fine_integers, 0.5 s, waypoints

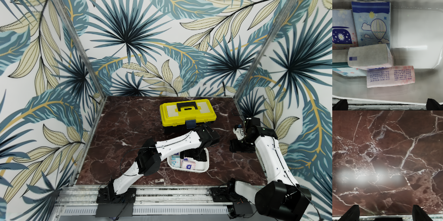R 199 -352 146, 13 -1 -99, -3 -100 1, 60. L 162 -93 113, -5 7 -100, -11 -99 -6, 88. Camera -109 59 880, 63 -2 -78, -1 -100 2
19922,-35182,14620,31211,-384,2114,5971,16186,-9302,11256,-30701,1604,840,8796

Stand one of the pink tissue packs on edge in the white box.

20459,-35286,15334,31305,-229,2611,5998,15606,-8911,10552,-30287,1545,1070,8822
